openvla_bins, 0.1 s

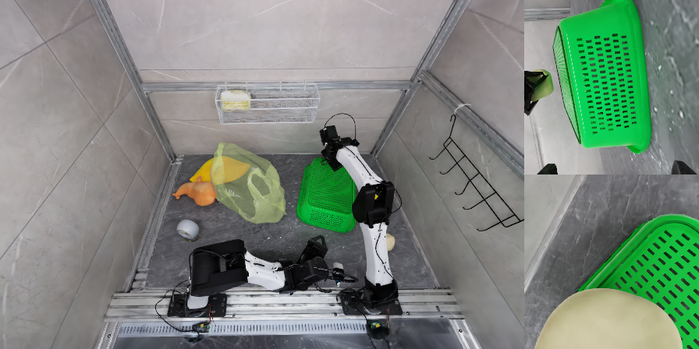R 344 -68 1005, 38 12 92, 47 83 -31, 63. L 209 261 792, 51 -36 78, -21 82 52, 67. Camera 883, 0 -64 -77

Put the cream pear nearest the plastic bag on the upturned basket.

128 129 129 128 128 128 157 128 128 128 128 128 128 186
